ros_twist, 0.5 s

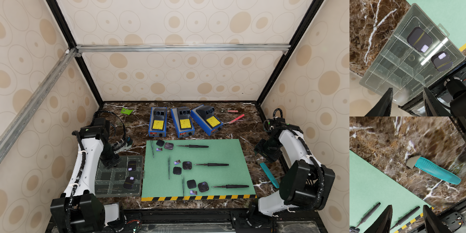R 252 -389 116, 1 -1 -100, -75 -66 0, 44. L 216 331 170, 5 0 -100, -76 -65 -4, 45. Camera -118 64 898, 63 -2 -77, -2 -100 1

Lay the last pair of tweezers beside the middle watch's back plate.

right_twist: {linear: {x: -0.001, y: -0.003, z: 0.000}, angular: {x: 0.00, y: 0.00, z: 0.00}}
right_gripper: {position: 0.045}
left_twist: {linear: {x: 0.000, y: 0.000, z: 0.000}, angular: {x: 0.00, y: 0.00, z: 0.00}}
left_gripper: {position: 0.045}
